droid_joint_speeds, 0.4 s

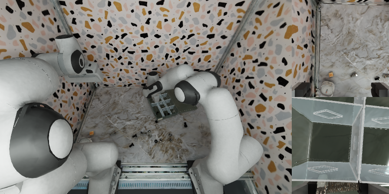R joints 28 47 -1 -98 -2 145 139, 591 1 36, 1 -2 -100, -91 -42 0, 47. L joints 5 -27 8 -141 4 114 54, 390 406 383, -1 0 -100, 3 -100 0, 78. Camera -131 68 894, 65 -1 -76, 0 -100 1

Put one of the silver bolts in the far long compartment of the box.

[0.01, 0.00, -0.02, 0.00, 0.02, 0.00, -0.02, 0.54, 0.00, 0.00, 0.00, 0.00, 0.00, 0.00, 0.00, 0.00]
